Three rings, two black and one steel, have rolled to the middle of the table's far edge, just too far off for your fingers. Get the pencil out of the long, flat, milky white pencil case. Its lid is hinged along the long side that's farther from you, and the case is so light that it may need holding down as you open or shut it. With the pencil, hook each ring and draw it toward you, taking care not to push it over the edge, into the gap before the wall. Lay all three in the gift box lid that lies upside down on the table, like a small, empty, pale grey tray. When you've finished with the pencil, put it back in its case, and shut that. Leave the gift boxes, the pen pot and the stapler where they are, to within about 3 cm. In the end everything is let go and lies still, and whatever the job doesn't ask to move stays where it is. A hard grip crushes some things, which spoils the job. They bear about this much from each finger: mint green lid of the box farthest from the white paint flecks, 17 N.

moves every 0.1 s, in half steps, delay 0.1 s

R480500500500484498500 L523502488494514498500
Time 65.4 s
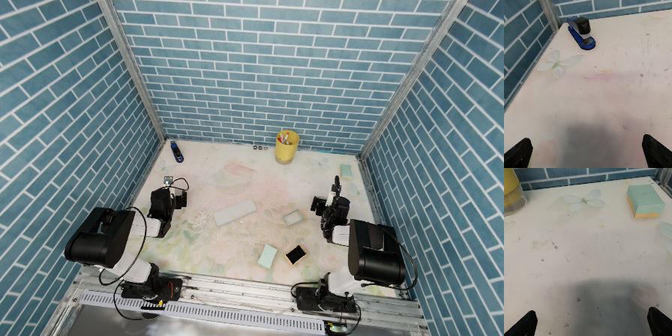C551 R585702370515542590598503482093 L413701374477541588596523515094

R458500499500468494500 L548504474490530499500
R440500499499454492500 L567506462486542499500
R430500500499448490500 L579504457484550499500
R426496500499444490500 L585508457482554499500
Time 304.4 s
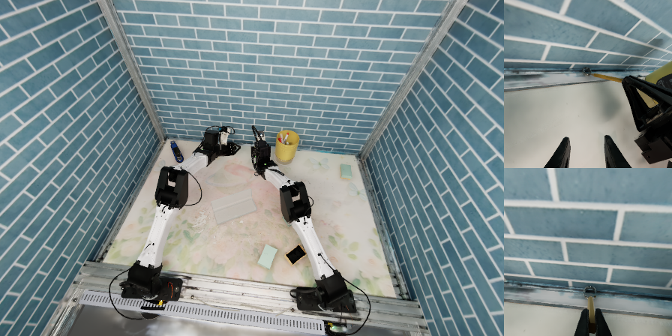C551 R513699457498517598600496503006 L483700442563546562576450460030

R500508498
R500508498
R500508498
R500496498500500502495
R500484500502500502495
R500478500
R500474500504500502495
R500474498
R500476498500500500495
R500482498
R500486498
R500490498500500500495
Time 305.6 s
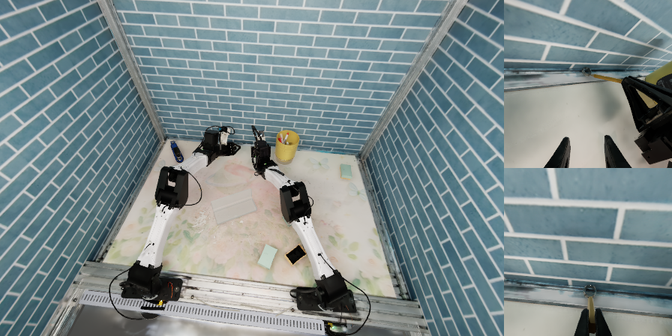C551 R513699457498518598600495503006 L483700442563546562576450460030

R500494498
R500496498
R500500498
R500506498498500500495
R500508498
R500512498
R500518498496500500495
R500518498
R500516498
R500514498
R500514498
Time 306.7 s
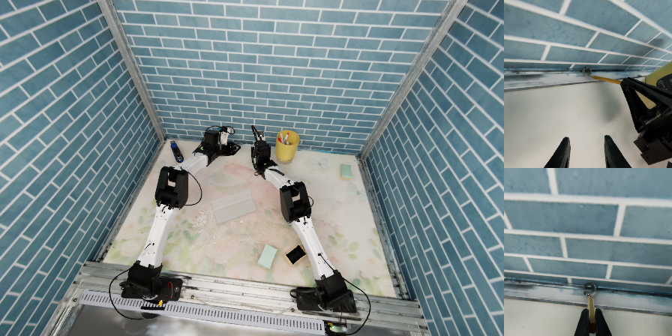C551 R513700456498520598600495503006 L483700442563546562576450460030

R500512498
R500512498
R500512498
R500512498
R500512498
R500512498
R500512498
R500510498
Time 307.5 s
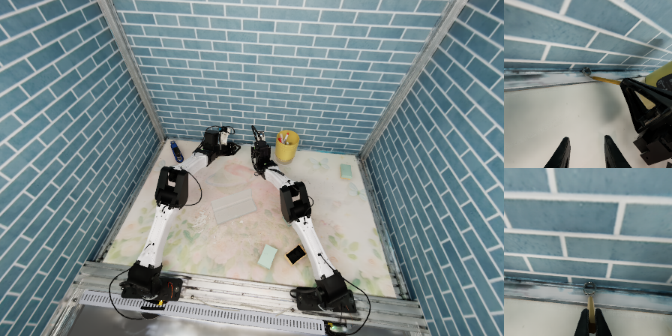C551 R513700456498520598600496503006 L483700442563546562576450460030

R500506500
hold
R500504500
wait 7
R500510500
R500516500498500498495
R500516500
R500518500
R500520500
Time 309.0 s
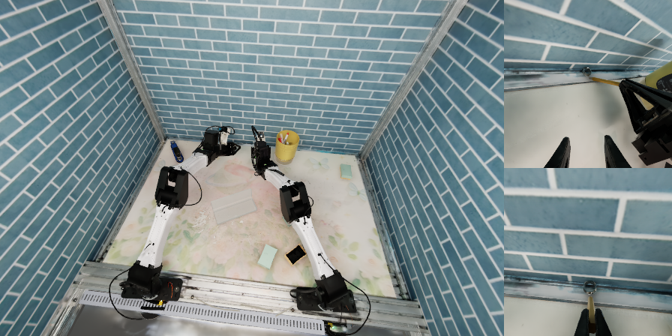C551 R513701456498520598600496503006 L483700442563546562576450460030

R500520500500500498495
R500520500
R500520500500500498495
R500518500
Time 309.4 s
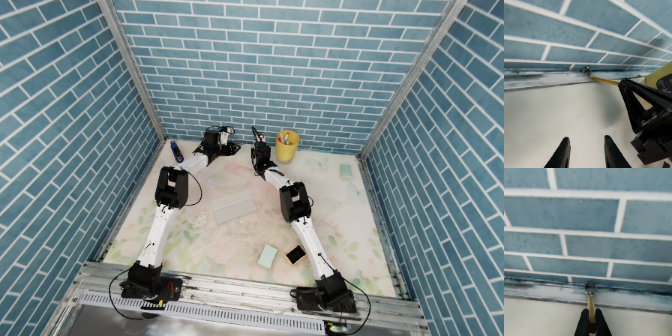C551 R513701457498519598600496503006 L483700442563546562576450460030

R500516500500500498495
R500514500
R500512500500500500495
R500510500
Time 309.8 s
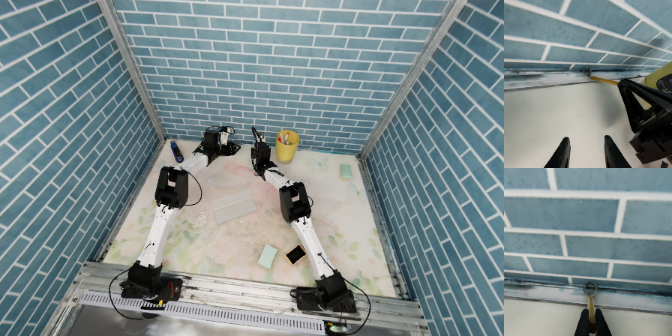C551 R513701457498518598600496503006 L483700442563546562576450460030

R500510500
R500510500
R500510500
R500510500
R500510500
R500510500
R500510500
R500510500
R500510500
R500510500
R500510500
R500510500
R500510500
R502506500
R504502502500500500495
R504498502
R504496502502500500495
R504494502
R504490502
R502488502
R504486502
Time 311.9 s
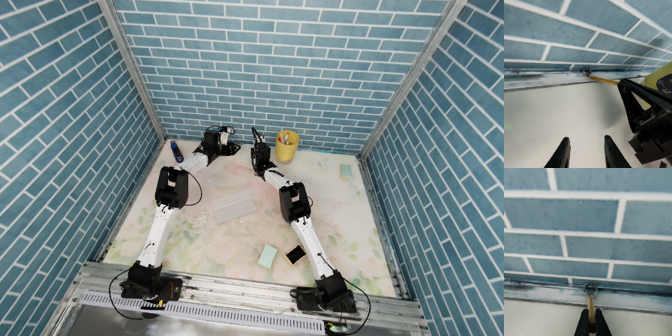C551 R513701457498517599600497503006 L483700442563546562576450460030

R504488502
R502488502
R504488502
R504488502
R504486502
R502488502
R502488502
R504488502
R504488502
R504488502
R504488502
R504490502
R504490502
R502490502
R502490502
R502490502
R502488502
R502484502502500502495
R502482502
R502480502
R502480502
R502480502
R502480502
R502480502
R502480502
R502482502
R500482502
R500482502
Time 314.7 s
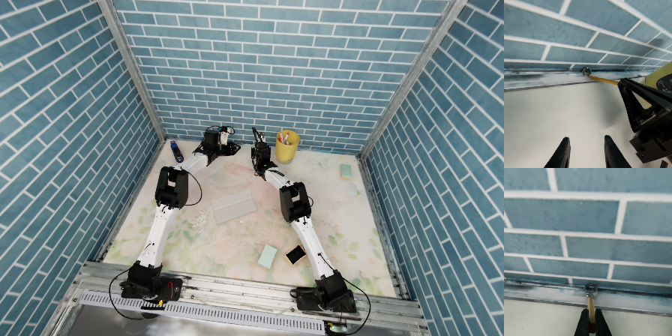C551 R513701457497517598600497504006 L483700442563546562576450460030

R500482502
R500484502
R500484500
R498484500
R498484500
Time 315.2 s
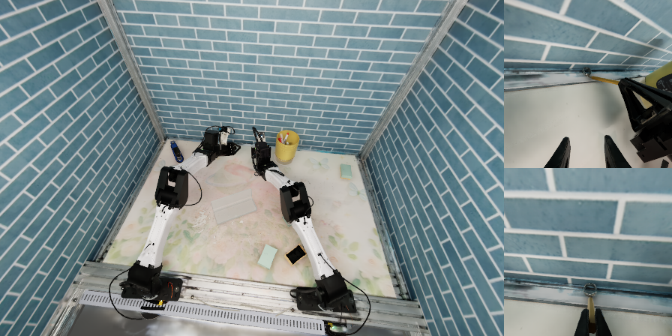C551 R513701457497518598600496503006 L483700442563546562576450460030

R496486500
R494486500
R492488501
R490494499
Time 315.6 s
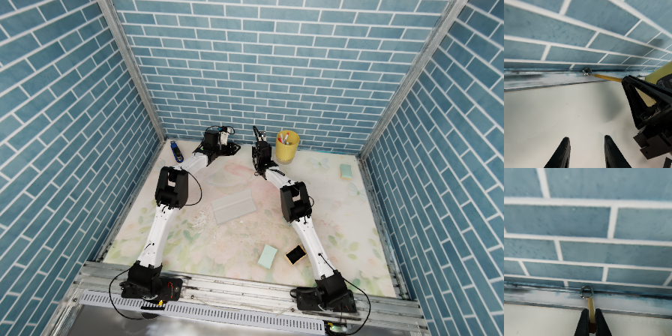C551 R514700457499517598600496502006 L483700442563546562576450460030

R490500499
R490502499
R492504499
R496504498
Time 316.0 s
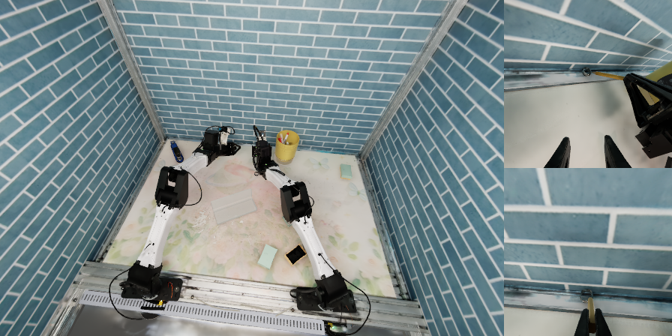C551 R514698457499516599600497502006 L483700442563546562576450460030

R498508498
R498508498
R498508498
R498510498
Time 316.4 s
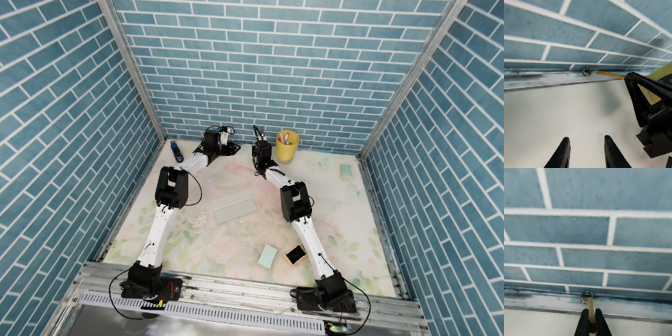C551 R514698458499515599600497502006 L483700442563546562576450460030

R498510498
R500510498
R500496500502498500495
R500486500
R498478500504500500495
R498470500
R494472496
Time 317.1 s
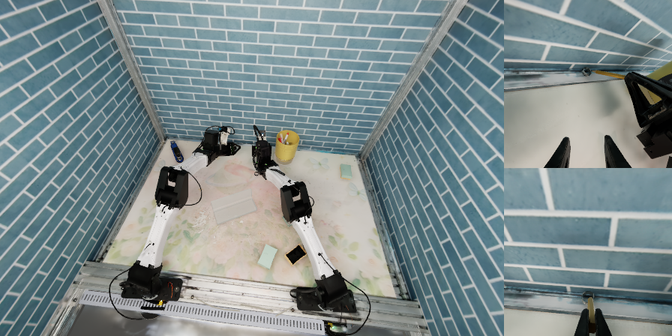C551 R514697458498515599600497502006 L483700442563546562576450460030

R492476495502504500495
R487486493
R483498489498506500495
R483508489496506500495
